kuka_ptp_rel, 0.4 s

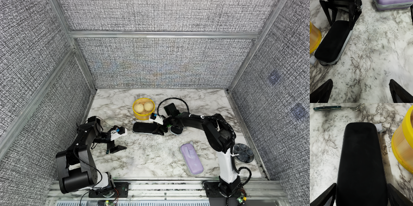R joints 35 123 79 -11 -37 -36, 354 65 42, 4 75 -66, 99 -10 -6, 79. L joints 17 82 47 -58 49 97, 235 243 105, 19 -74 -65, -98 -21 -4, 91. Camera -121 68 877, 64 -1 -77, 0 -100 0

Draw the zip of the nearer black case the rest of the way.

R: PTP_REL {A1 0.04, A2 1.36, A3 -0.76, A4 2.08, A5 0.00, A6 -0.17}
R: GRIP(61.4)
L: PTP_REL {A1 3.88, A2 -2.12, A3 -2.84, A4 0.08, A5 2.37, A6 -1.64}
L: GRIP(92.4)
